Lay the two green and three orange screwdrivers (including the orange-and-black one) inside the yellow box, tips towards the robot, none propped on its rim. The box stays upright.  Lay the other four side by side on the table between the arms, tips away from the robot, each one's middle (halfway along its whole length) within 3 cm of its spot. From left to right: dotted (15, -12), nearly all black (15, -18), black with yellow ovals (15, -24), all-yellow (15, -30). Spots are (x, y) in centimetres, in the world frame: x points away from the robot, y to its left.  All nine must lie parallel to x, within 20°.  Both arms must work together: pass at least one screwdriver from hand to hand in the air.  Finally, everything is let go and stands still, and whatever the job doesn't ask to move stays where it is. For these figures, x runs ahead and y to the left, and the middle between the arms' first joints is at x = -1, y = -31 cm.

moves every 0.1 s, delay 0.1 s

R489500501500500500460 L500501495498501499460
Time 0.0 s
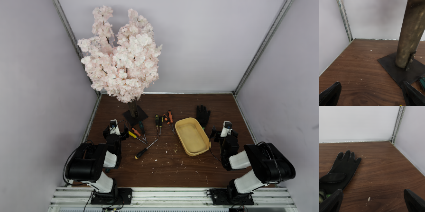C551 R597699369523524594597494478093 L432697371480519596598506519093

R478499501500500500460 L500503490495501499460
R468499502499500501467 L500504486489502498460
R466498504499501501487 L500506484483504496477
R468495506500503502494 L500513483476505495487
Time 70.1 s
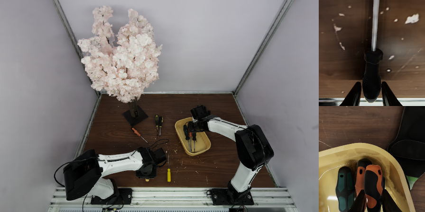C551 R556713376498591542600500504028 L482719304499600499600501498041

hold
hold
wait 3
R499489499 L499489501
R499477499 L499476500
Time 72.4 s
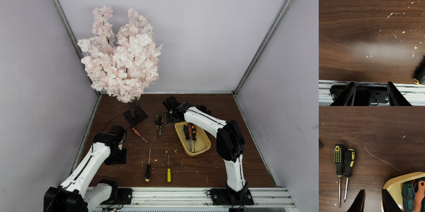C551 R518697385495588547600502505025 L444700316499600499600501505049

R469514503499502496500 L477495509500508499500
R472515502499502496500 L479495511501508499500
R475517502499502495500 L481496510501507499500
R477518502499502495500 L482496510501506500500
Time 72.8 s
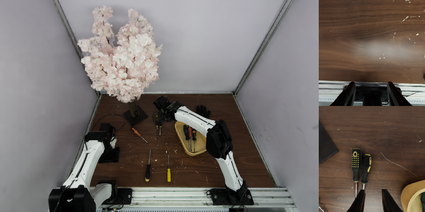C551 R506698387495587549600503505025 L435699317499600499600501503049

R480519501498502495500 L484496510501506500500
R483520500498501495500 L485496510501505500500
R487522499498501495500 L486497509502504499500
R489524499498501495500 L487497509502504499500
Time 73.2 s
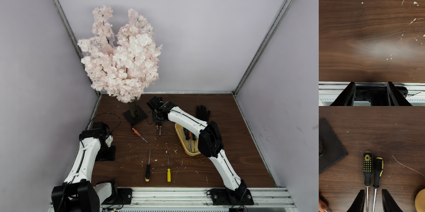C551 R498699389495587550600503504025 L430698319499600498600501501049

R491526498498501495500 L489497509502504500500
R493526498498501495500 L490497510502504500500
R497523497498501495500 L493498509502503500500
R499520498499501496500 L495498508
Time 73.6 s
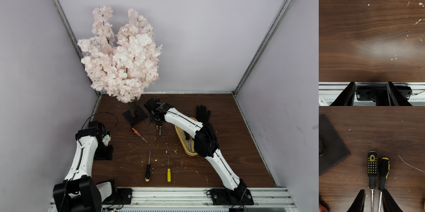C551 R495703389496587549600502504025 L427698320499600497600501499049

R500520498499500496500 L497499507
R500520498499500496500 L498499507
R500523498499500496500 L498499507
R500525498499500496500 L498499507
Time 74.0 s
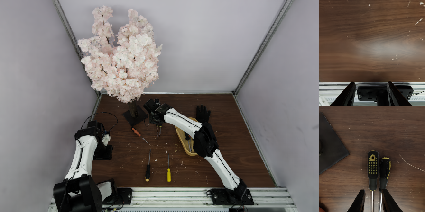C551 R495704389496587549600502504025 L426698320499600497600501498049

R500524498499500496500 L498499506
R500521498499500497500 L499499504
R499518498499500497500 L500499503
R500517497499500497500 L500500502
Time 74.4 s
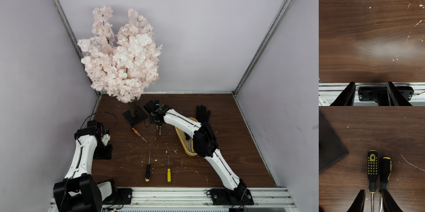C551 R495707389497587549600502504025 L426698321499600498600501497049

R500515498499500497500
R500515497499500497500
R500514498499500497500
R500513498499500497500
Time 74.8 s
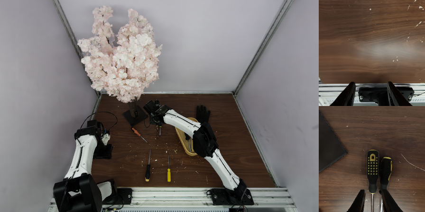C551 R495708389497587549600501504025 L426698321499600499600501497049

R501510498
R501504499
hold
R501498500
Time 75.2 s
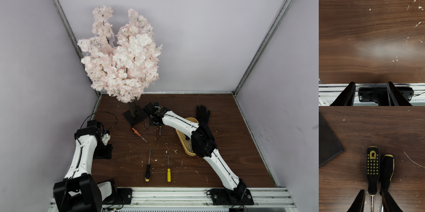C551 R495711388499587548600499504025 L426698321499600499600501497049

R501498500
R501498500
R501498500
R500498500
R500498500
R500497500
R500498500
R500498500
R500498500
R500498500
R500498500
R500498500
R500498500
R500498500
R500504500
R500509500
R500514500
R499515501500501501500
R497512503501502502500
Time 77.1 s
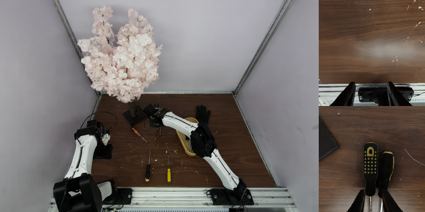C551 R496715387501588547600497504025 L426698321499600499600501497049

R496511504502502502500
R497511503
R498514502500502501500
R498515501
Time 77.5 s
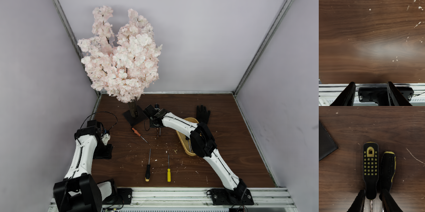C551 R496716388500588548600499502025 L426698321499600499600501497049

R498515501
R499518501
R499519501
R499518501
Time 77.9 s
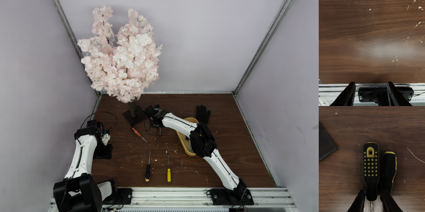C551 R495717388500588548600500501025 L426698321499600499600501497049

R499517501
R500516500
R500516500
R500515500
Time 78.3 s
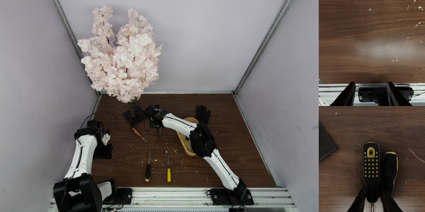C551 R495717388499587549600500501025 L426698321499600499600501497049

R499514500
R500512500
R501510500
R502507499
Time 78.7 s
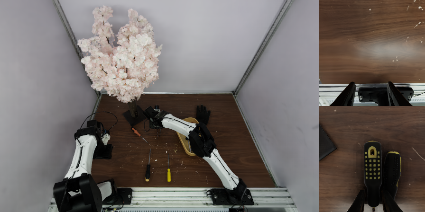C551 R495719389499587549600501501025 L426698321499600499600501497049

R503506498
R503505498
R503504498
R503504498
R503504498
R503503498
R503503498
R503503498
R503503498
R502503498
R502503499
R502502499
R502502499
R501502498
R501502498
R501502499
R502502499500501499483
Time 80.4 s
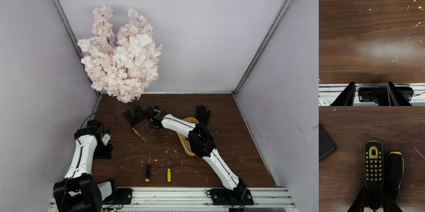C551 R494720389499587549600501501025 L426698321499600499600501497049

R502502499500501499483
R500500500500501500490
R500500500500501500490
R500499501501501500490
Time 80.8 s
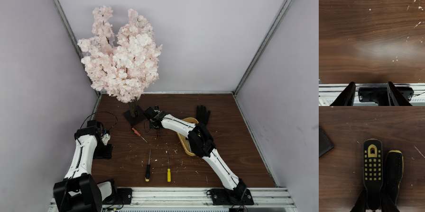C551 R495721388500587548600500501019 L426698321499600499600501497049

hold
hold
R500481500500500500490
R500463500
R498456496501491500490
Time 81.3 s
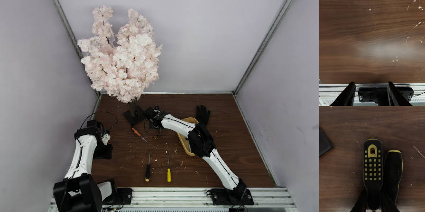C551 R496721388502588547600498500019 L426698321499600499600501497049

R492451495503482502490
R488454499506462494490
R487453502507446484490
R480449500509446490490
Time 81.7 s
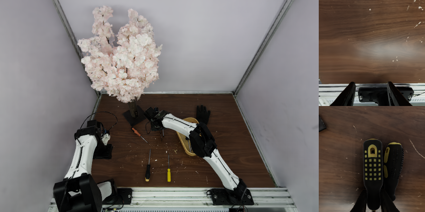C551 R499720384504590542597487518019 L426698321499600499600501497049

R476446494509452498490
R471446486508458505490
R466445484508462510490
R460447484509463513490
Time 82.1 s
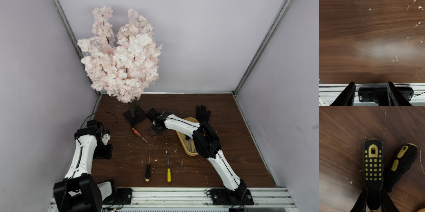C551 R500719379500592539579476557019 L426698321499600499600501497049

R458446483510464515490
R457447483510465516490
R457447483509465517490
R456446484509465517490
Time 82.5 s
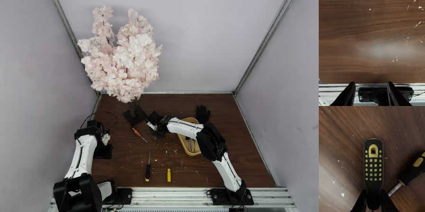C551 R498719370489593535559478578019 L426698321499600499600501497049

R457446483509465518490
R458446482510465518490
R458446480510465518490
R457446480509465518490
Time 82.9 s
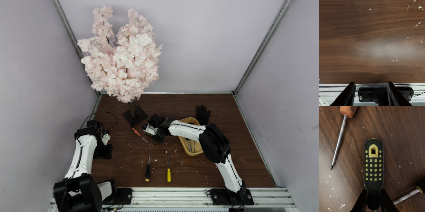C551 R495719362478594527536482592019 L426698321499600499600501497049

R457445480509465519490
R459446480509465519490
R461446478509465519490
R460446477508465519490
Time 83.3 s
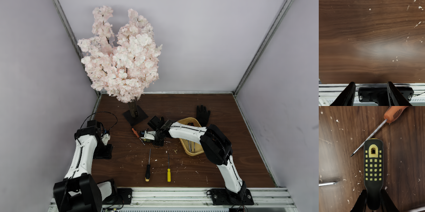C551 R491718355470594517509485598019 L426698321499600499600501497049

R460447476508465519490
R462449474507465518490
R464449473506465518490
R465449472505465518490
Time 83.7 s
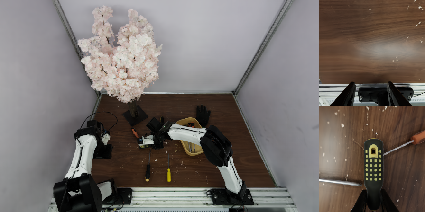C551 R486718347463593506482487597019 L426698321499600499600501497049

R465449472505465518490
R463449473505465519490
R463452472505464518490
R465457471503464517490
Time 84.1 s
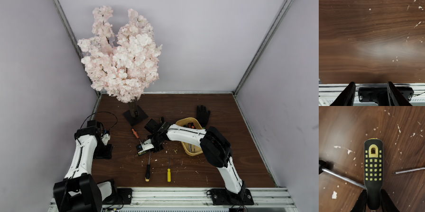C551 R483715339460592494456487589019 L426698321499600499600501497049

R468463469502465516490
R471469468501465515490
R473471466500465514490
R472471467500465514490
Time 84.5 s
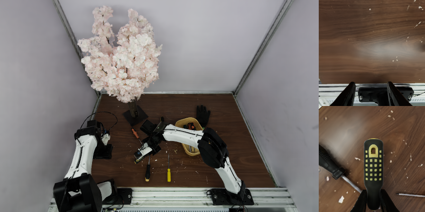C551 R479713331461590481433486573019 L426698321499600499600501497049

R472471467500466515490
R475475467499466515490
R477479466498466514490
R478485470498466514490
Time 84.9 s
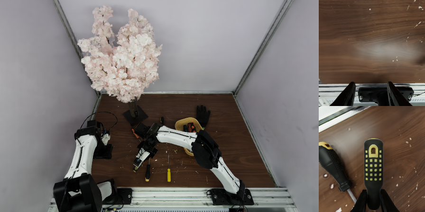C551 R474714323467589469415486550019 L426698321499600499600501497049

R480488473498467514490
R484484479498475513490
R486483485497480513490
R486482489497484513490
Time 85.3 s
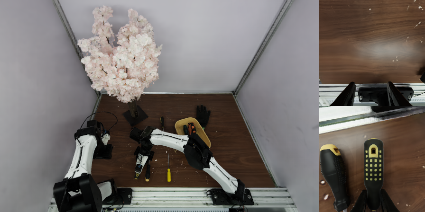C551 R472720318475588460405486527019 L426698321499600499600501497049

R483483491497486514490
R484483492498488513490
R485484492498491512490
R485487492497493511490
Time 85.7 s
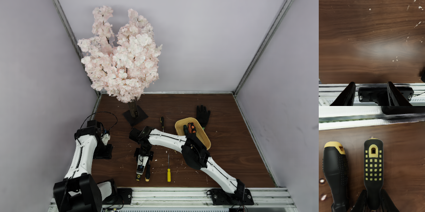C551 R472721317477587457403484518019 L426698321499600499600501497049

R486490493497494510490
R486493493497495510490
R486495493497496509490
R486495493497496509490
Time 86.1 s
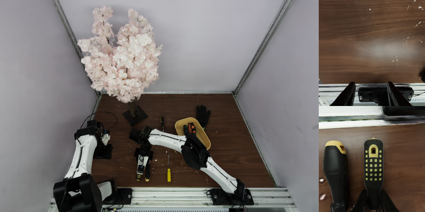C551 R472721317477587456403483516019 L426698321499600499600501497049

R486495493497496509490
R486495493498496509490
R486494493498496509490
R486494493497496509490
R487495493497496509490
R487495493497496509490
R487495493498496509490
R487492493497496509490
R488490493497496508490
R487490493497496508490
R486490493498496509490
R486491493498497509517
R486493493498497509517
R487493493498497508513
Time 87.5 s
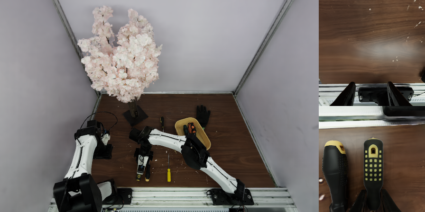C551 R471721317476586456403481516028 L426698321499600499600501497049

R491493494498497506500
R492483495499497506500
R492473495499497505500
R492466497499499505500
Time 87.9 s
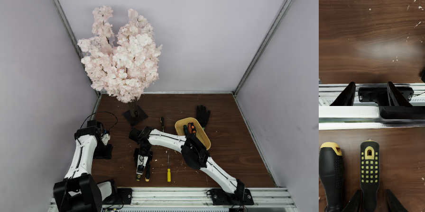C551 R471721317475586455403480515034 L426698321499600499600501497049

R491459498499501505500
R490458504499507505500
R489458509498514505500
R488460516498521505513
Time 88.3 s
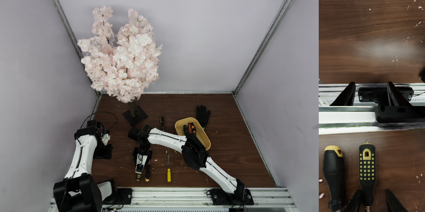C551 R470718317475586455403482518034 L426698321499600499600501497049

R487459521498525506513
R485456526499528507507
R481451531501529509500
R478450532502530510500
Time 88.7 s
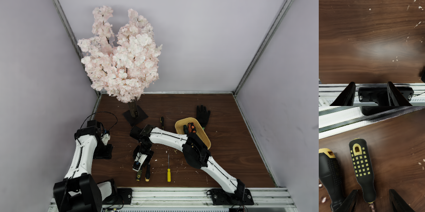C551 R471719320471586457409490540047 L426698321499600499600501497049

R479453532502530510500
R479456532502530510500
R479456533502530511500
R479456535502531511500
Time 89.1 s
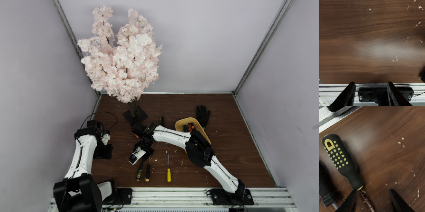C551 R469718326463586465424493564047 L426698321499600499600501497049

R478454535503531512500
R478452537503531512500
R478451537504530513500
R478450538504530513500
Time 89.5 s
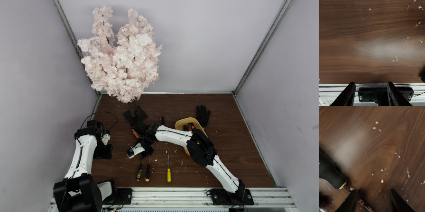C551 R468719333457587476446496584047 L426698321499600499600501497049

R479450538504531513500
R478449538504531514500
R479448538505531514500
R479447539505531515500
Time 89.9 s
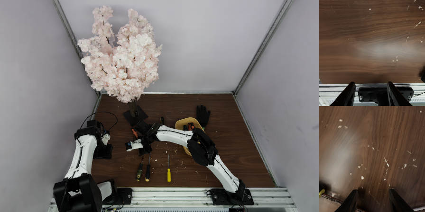C551 R466720340453587488472498596047 L426698321499600499600501497049

R479446540506531515500
R479445540506531516500
R479445541506531516500
R480446541506531516500
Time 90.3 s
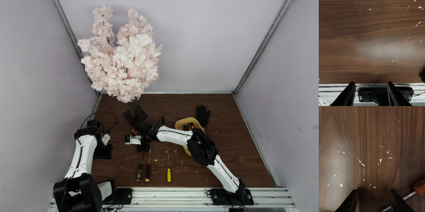C551 R465720347452587503501497600047 L426698321499600499600501497049

R480447540506532516500
R479448541507532516500
R477448542507532516500
R476451543508531516500
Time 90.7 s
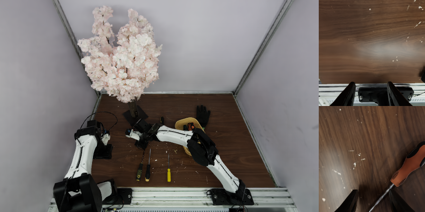C551 R464718354454587518530496595047 L426698321499600499600501497049

R478458541507531516500
R481466537506531514500
R482468533506531514500
R482465525507522513500
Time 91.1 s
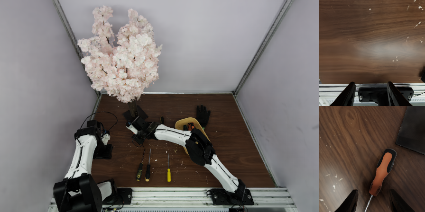C551 R462716364458584534557496582047 L426698321499600499600501497049

R484463521507522512500
R485463521506521512500
R484463520507519512500
R487467517506516511500
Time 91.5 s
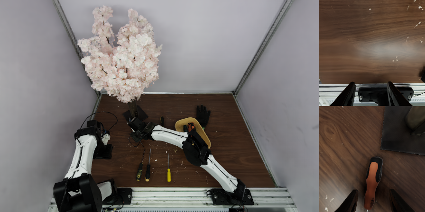C551 R460716369464582544573496568047 L426698321499600499600501497049

R489470516506514510500
R487469515506512510500
R487470513506509510500
R487471510506506510500
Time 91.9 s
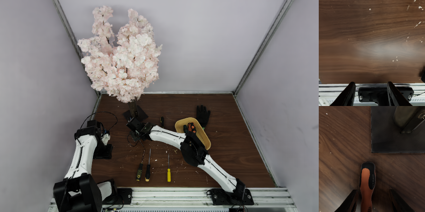C551 R460718371469582549581496558047 L426698321499600499600501497049

R487470509507503509500
R486469508507502509500
R485469507507501509500
R485469507506501509500
